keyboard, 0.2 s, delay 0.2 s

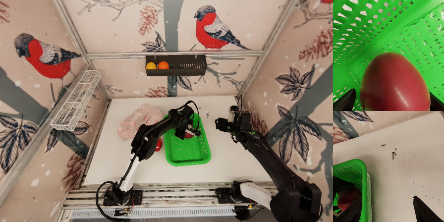R 326 675 462, -11 64 76, 97 25 -7, 72. L 126 816 487, 31 94 17, -51 31 -80, 94. Camera 864, -1 77 64, 100 1 0

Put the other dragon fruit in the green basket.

R> x1 L> a15 r45 s10 q5 l6
